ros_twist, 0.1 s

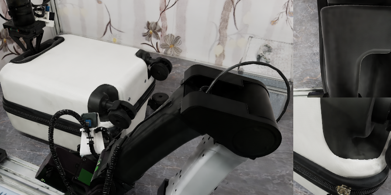R 93 -61 119, 84 46 -29, 48 -88 2, 26. L 266 267 211, -2 -2 -100, 0 -100 2, 28. Camera -301 -367 642, 72 32 -62, 41 -91 0

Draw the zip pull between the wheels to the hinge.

right_twist: {linear: {x: -0.003, y: 0.002, z: 0.001}, angular: {x: -0.01, y: -0.02, z: 0.05}}
right_gripper: {position: 0.027}
left_twist: {linear: {x: 0.001, y: 0.002, z: -0.003}, angular: {x: 0.00, y: 0.00, z: -0.03}}
left_gripper: {position: 0.016}
